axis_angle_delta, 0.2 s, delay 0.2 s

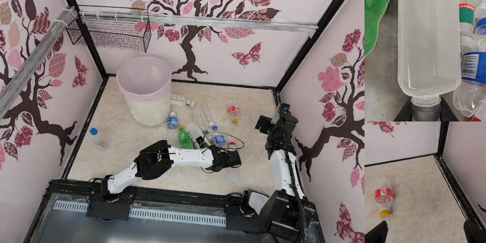R 349 -398 208, 84 -22 -49, -25 -97 0, 89. L 228 -135 39, 57 3 -82, 52 -79 33, 28. Camera -156 -14 935, 54 3 -84, 9 -100 2

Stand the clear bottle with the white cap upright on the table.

right position: 0.0 0.0 0.0; rotation: -0.15 0.94 -0.32 0.1
left position: -0.2 1.0 11.8; rotation: -0.75 0.55 0.37 6.7; gripper: 0.0
